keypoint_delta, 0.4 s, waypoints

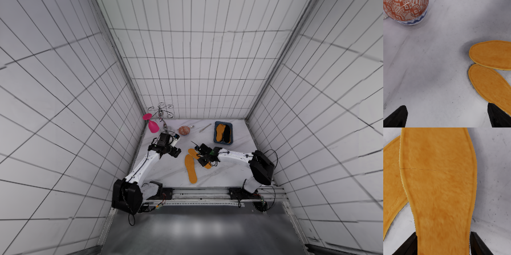R 90 829 357, -23 94 26, 73 -1 68, 59. L -125 741 410, 34 82 46, 81 -1 -58, 93. Camera 888, 0 76 64, 100 0 0

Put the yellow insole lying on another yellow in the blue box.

R501478504518493535459495481 L501500499502501501494499505
